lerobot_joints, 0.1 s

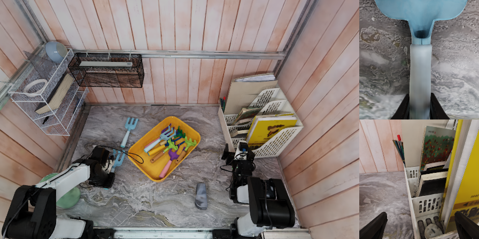R joints -4 91 12 71 4 0, 368 -344 126, 98 -15 -15, -15 -99 1, 89. L joints -7 83 39 -41 -1 0, 226 278 20, 9 0 -100, -12 -99 -1, 23. Camera -82 -72 933, 61 1 -79, 1 -100 0
{"right_j1.pos": -4.5, "right_j2.pos": 90.9, "right_j3.pos": 12.1, "right_j4.pos": 71.3, "right_j5.pos": 4.2, "right_j6.pos": -0.3, "right_grip.pos": 100, "left_j1.pos": -6.7, "left_j2.pos": 83.2, "left_j3.pos": 39.0, "left_j4.pos": -41.0, "left_j5.pos": -0.8, "left_j6.pos": 0.1, "left_grip.pos": 26}

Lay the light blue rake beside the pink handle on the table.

{"right_j1.pos": -4.5, "right_j2.pos": 90.9, "right_j3.pos": 12.1, "right_j4.pos": 71.3, "right_j5.pos": 4.2, "right_j6.pos": -0.3, "right_grip.pos": 100, "left_j1.pos": -6.5, "left_j2.pos": 83.6, "left_j3.pos": 37.7, "left_j4.pos": -39.4, "left_j5.pos": -0.5, "left_j6.pos": 1.1, "left_grip.pos": 0}
